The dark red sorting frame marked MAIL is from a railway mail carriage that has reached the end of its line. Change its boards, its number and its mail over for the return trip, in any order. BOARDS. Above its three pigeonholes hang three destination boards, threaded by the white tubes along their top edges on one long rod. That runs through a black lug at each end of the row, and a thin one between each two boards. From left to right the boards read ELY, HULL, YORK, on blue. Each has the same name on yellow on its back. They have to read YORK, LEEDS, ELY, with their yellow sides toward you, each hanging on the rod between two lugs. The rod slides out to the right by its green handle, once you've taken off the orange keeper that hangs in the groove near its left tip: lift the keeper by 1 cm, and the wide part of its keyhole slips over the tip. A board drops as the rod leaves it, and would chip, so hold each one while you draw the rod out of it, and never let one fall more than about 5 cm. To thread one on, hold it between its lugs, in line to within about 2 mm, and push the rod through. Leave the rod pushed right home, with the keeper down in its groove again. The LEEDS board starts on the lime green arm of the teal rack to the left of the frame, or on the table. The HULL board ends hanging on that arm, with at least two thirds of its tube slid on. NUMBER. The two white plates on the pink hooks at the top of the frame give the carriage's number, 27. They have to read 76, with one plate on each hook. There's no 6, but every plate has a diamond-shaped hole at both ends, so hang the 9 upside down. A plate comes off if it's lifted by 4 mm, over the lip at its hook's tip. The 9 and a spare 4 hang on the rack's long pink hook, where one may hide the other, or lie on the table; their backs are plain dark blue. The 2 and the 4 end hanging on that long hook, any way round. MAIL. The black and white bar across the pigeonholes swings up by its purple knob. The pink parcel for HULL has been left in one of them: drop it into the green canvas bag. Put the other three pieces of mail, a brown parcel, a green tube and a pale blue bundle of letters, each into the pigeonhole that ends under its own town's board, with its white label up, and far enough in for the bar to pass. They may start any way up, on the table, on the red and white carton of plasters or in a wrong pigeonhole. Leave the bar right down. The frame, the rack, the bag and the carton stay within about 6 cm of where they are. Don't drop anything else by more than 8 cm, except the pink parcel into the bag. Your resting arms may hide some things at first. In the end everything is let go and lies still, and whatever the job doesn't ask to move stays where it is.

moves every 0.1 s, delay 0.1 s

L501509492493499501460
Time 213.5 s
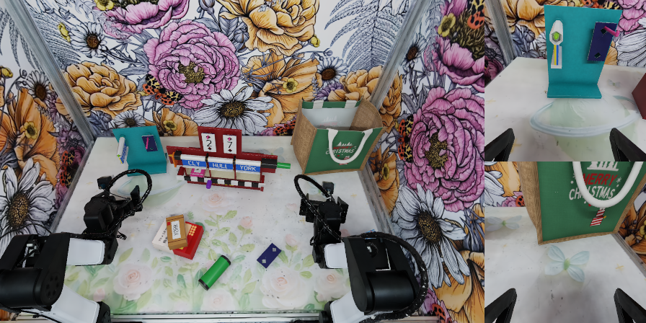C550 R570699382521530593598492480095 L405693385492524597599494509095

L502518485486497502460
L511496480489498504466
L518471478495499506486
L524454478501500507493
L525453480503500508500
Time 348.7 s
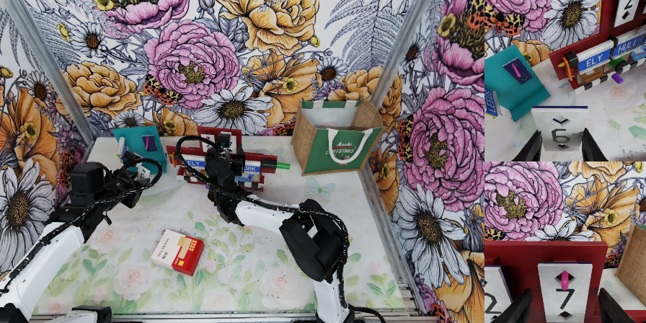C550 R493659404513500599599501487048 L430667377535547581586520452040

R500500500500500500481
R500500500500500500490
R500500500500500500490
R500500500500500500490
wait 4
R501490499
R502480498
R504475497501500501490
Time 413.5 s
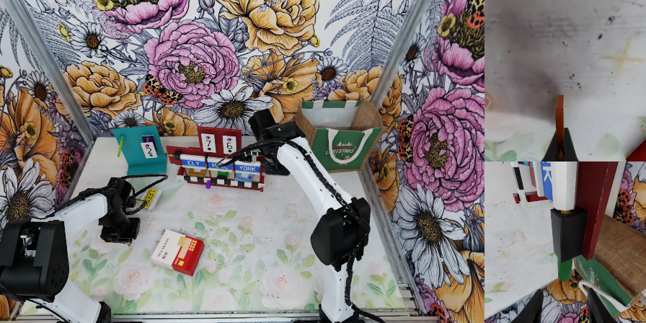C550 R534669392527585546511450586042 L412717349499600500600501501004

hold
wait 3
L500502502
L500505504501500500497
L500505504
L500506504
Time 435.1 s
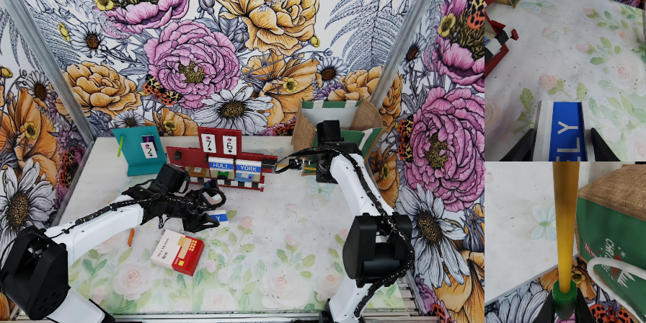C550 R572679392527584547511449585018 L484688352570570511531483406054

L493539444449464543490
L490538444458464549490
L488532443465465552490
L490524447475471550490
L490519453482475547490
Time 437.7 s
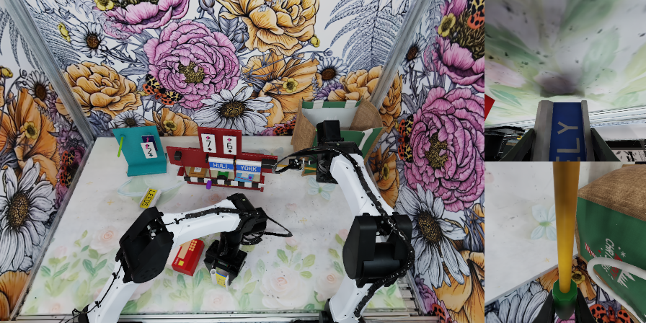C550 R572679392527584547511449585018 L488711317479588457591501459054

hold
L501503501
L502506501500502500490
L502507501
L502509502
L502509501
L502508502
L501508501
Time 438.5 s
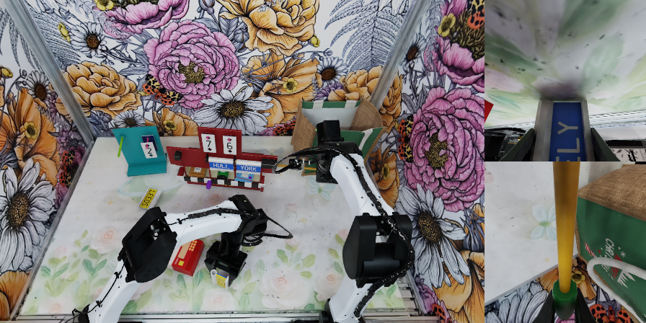C550 R572679392527584547511449585018 L488712317478587456591501458054

L500508500500501500490
L499507500
L499507500
L499506500
L499506500
L499506500
L499506500
L499506500
L500500500
hold
L500499500
L500498500
L501497501
L501497501
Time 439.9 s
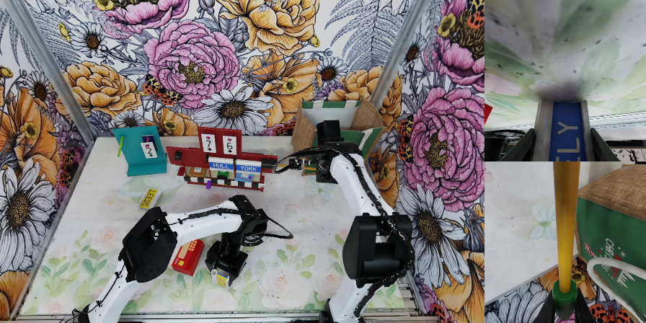C550 R572679392527584547511449585018 L488713318479587456591501458054

L500497501
L500497501
L500497501
L500497501501500500536
L500497501501500500536
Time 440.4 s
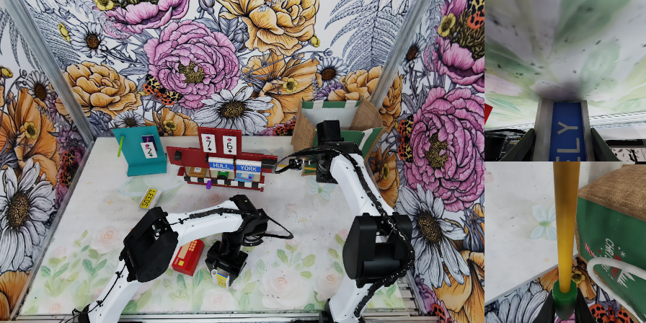C550 R572679392527584547511448585018 L488713318478587456591501457060

L502497503502499499523
L503498506504499498500
L506493509510499496500
L509487512516500493500
L512477515524498490500
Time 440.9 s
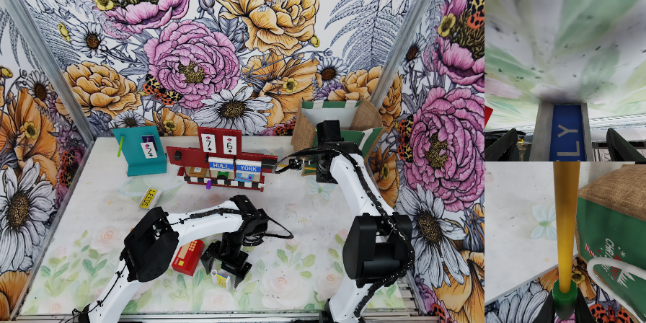C550 R572679392527584547511449585018 L489714319478588458590502457088

L513466516529498486500
L522458525536495480500
L530457535542492475500
L534466560548483473500
L536473582552474471500
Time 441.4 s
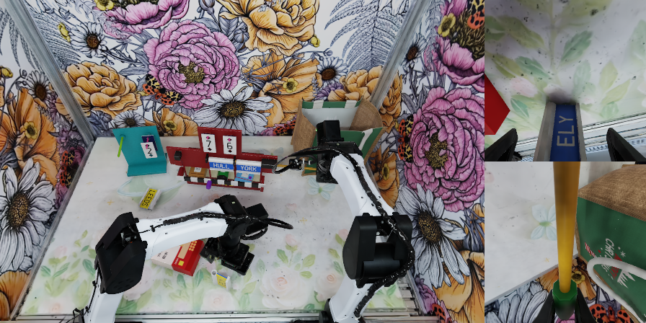C550 R572679392527584547511449585018 L493704327497600496593501462088

L535471594554466467500
L531463600556461464500
L522445597556456458500
L516428593557454453500
L507422583556452449500
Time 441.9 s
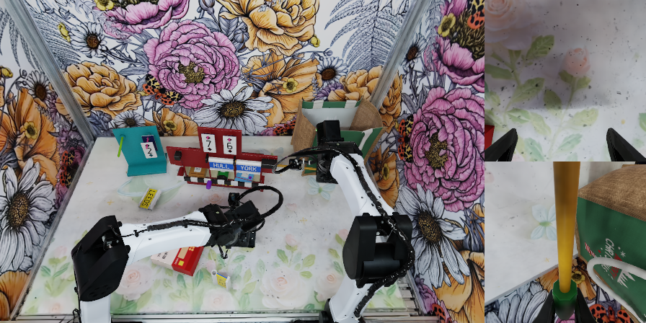C550 R572679392527584547511449585018 L499703355514583554599485498088

L501421576554451447500
L497419568552451443500
L495417562551450440500
L489432550547451439500
L482447537543453439500
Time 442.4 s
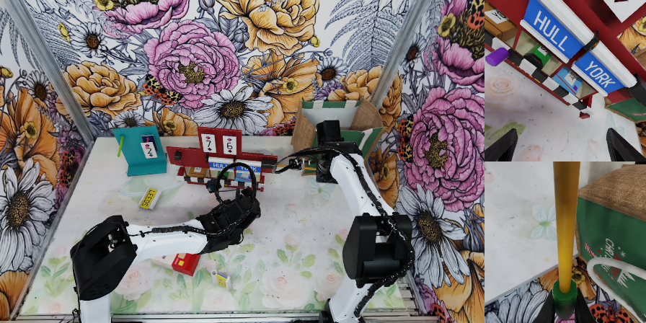C550 R572679392527584547511449585018 L500686379503533594570432522088

L478459524539458442500
L475466514536463445500
L476475508529470453500
L478483505524475459500
L479485509518482469500
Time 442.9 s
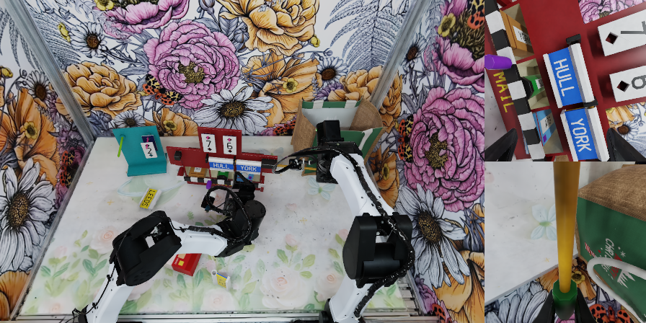C550 R572679392527584547511449585018 L496685386475506597525404513088

L480486514514486476500
L482486515511491483500
L486485513509494487500
L492486507507497489500
L497486502506498492500
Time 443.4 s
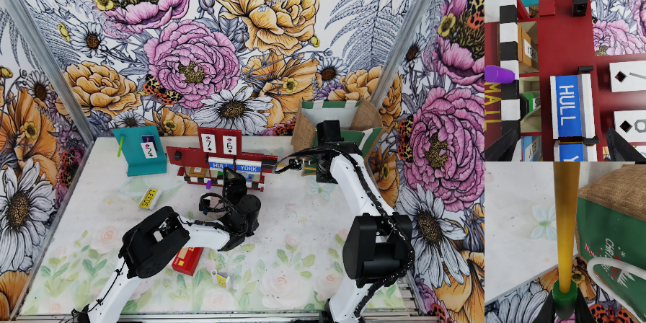C550 R572679392527584547511449585018 L489685392462501592506400504088

L500486500505499492500
L499487500505499493500
L499488499504499493500
L499489499504499494500
L499489500504499494500
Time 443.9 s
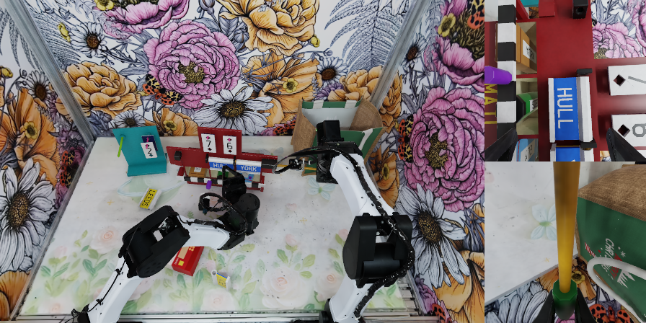C550 R572679392527584547511449585018 L489684392461501592504400503088

L500490500503500495500
L500492500502500497500
L500494499
L500494499
L500495499
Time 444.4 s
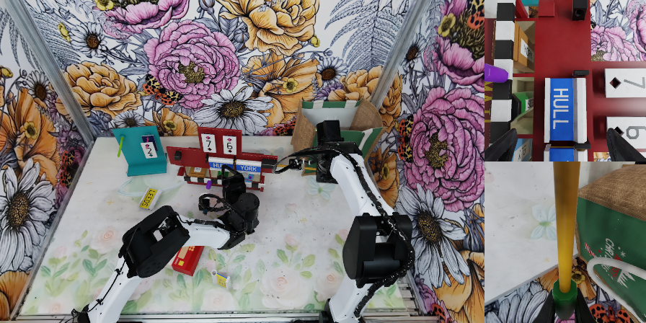C550 R572679392527584547511449585018 L489683392461500592500400501088

L500495499
L500495500
L500495500
L500495499
L500496500
L500496500
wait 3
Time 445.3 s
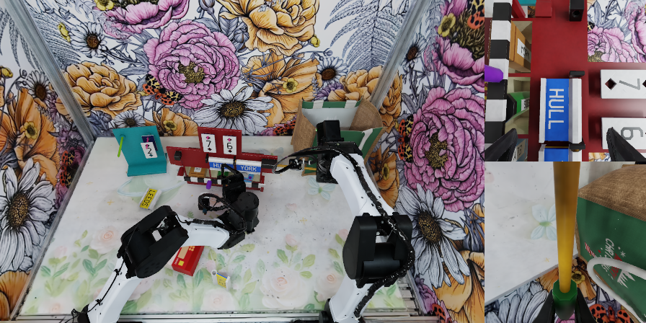C550 R572679392527584547511449585018 L489681392461500592499400500088

hold
L499502510501501500500
L497502520502502501500
L494504526501501502500
L493510528499501504500
L494516524498501504500
L496520521498501503500
L500523515497502504500
